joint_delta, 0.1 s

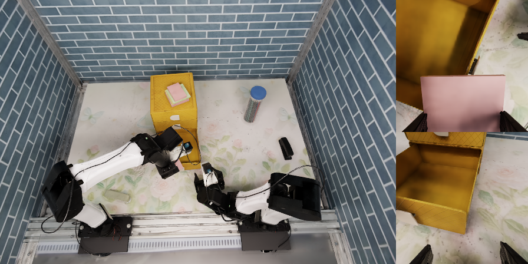R joints 75 81 12 29 49 32, 191 -83 65, 86 29 -42, 32 -95 1, 69. L joints -51 90 67 -54 -3 15, 213 59 120, 18 -15 -97, -90 -42 -11, 74. Camera -144 -44 986, 50 -2 -87, -3 -100 0

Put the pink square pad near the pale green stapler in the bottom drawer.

R545610576457598607501 L563632675486538741459
